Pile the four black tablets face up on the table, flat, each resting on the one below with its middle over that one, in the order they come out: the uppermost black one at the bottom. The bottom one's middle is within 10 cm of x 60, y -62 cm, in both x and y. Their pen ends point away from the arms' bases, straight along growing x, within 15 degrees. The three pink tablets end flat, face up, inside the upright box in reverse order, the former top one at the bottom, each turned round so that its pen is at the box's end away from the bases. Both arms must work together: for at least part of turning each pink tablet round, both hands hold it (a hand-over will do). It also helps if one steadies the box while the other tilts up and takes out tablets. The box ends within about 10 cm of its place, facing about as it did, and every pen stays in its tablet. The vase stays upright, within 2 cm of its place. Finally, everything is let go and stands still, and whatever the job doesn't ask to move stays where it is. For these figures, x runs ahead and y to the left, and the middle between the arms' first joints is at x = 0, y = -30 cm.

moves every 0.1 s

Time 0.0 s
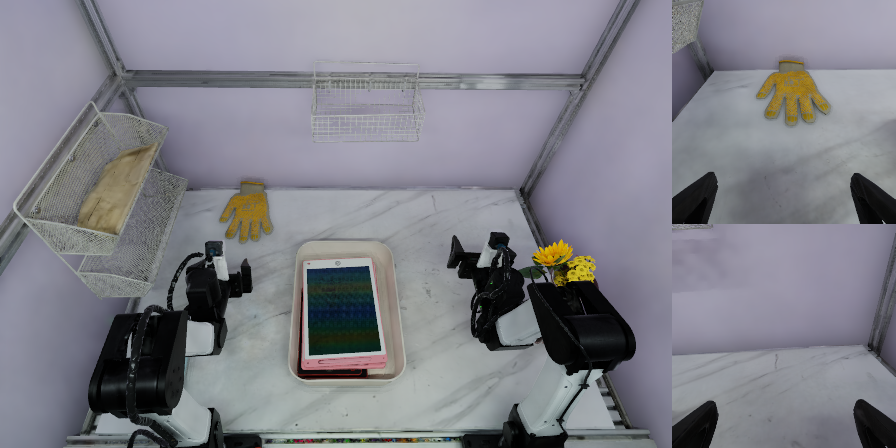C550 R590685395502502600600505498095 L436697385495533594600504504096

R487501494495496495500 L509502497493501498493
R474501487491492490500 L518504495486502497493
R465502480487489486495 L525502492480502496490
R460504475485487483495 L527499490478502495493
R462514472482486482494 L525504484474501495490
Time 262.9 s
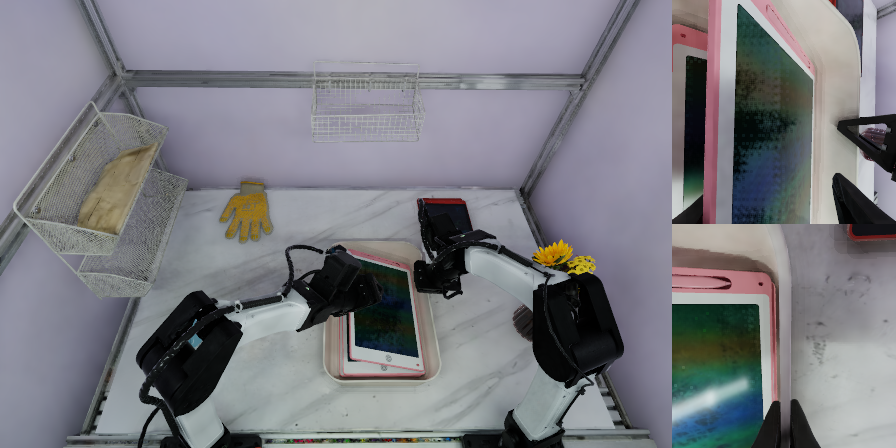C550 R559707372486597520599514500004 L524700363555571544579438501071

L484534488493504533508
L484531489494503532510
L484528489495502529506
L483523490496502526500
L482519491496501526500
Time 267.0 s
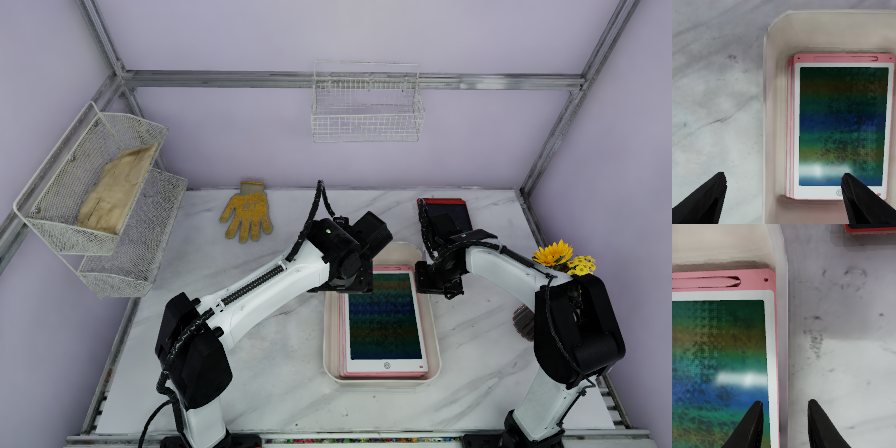C550 R559705370487597519599513499030 L506675357499593538600501500082

R504461495 L496495496
R505462495 L497495496
R506465493 L497495497
R506474494 L498496497
R505478494 L498498498
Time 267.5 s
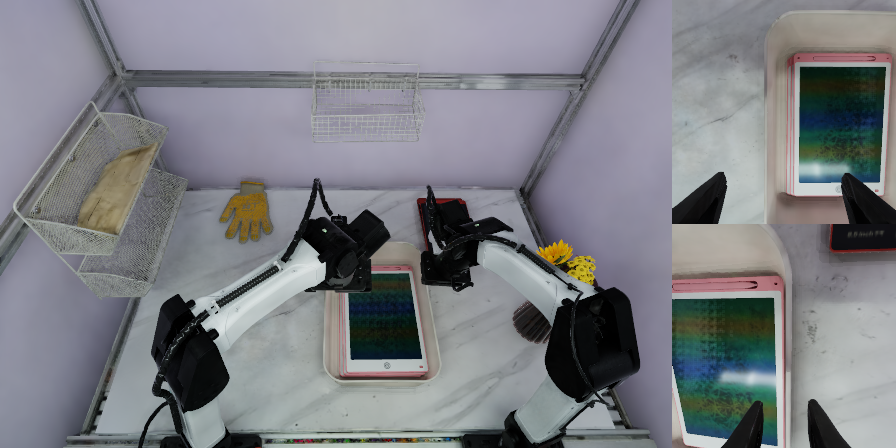C550 R560694369486597521599514500030 L505674357501593538600499499082

R505480495 L499501498
R505479496 L499503499
R504478498 L500503500
R504480498
R504481498
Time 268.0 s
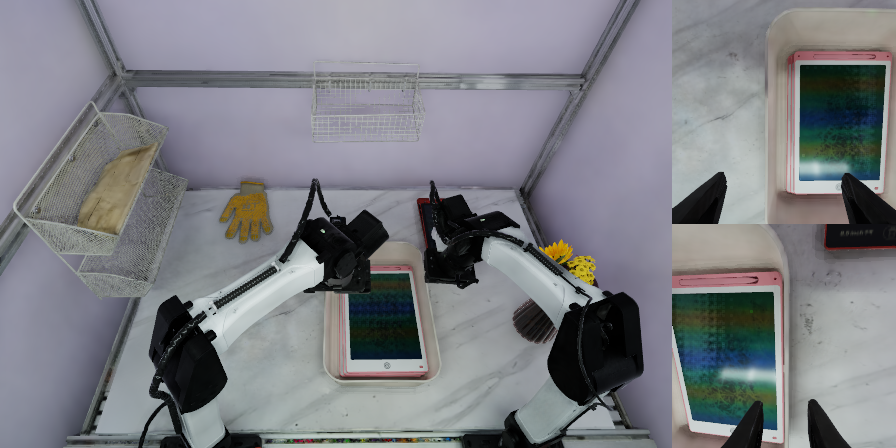C550 R561689367487597519599514499030 L505674356501593537600499499082

R504483498
R504482498
R503483499
R502486500
R502489501
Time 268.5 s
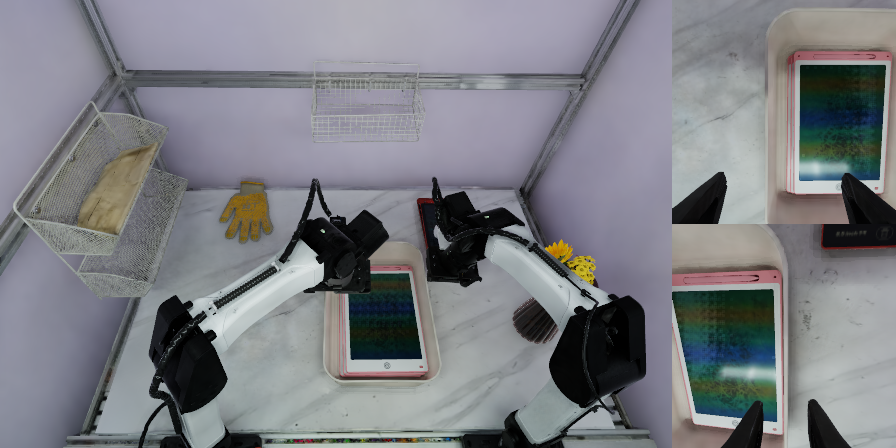C550 R561687367487597519599514499030 L505674356501593537600499499082

R502491501
R502491502
R502490502
R501491502
R501494501
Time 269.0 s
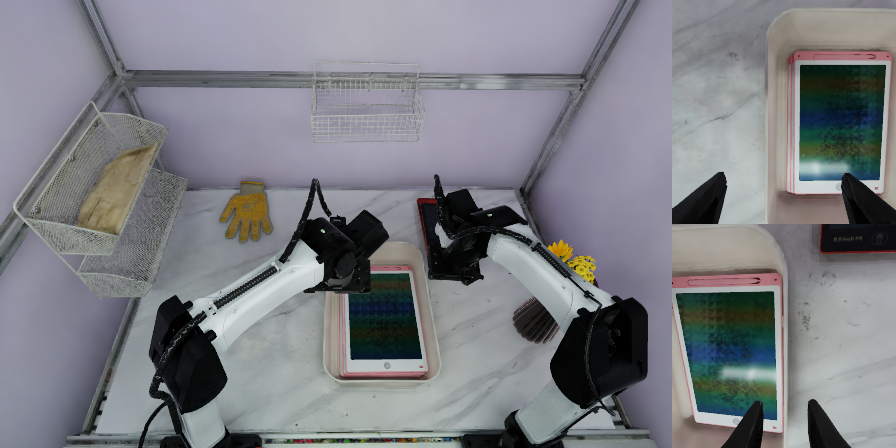C550 R562685367487597520599514500030 L505674356501593537600499499082

R501498500
hold
hold
hold
hold
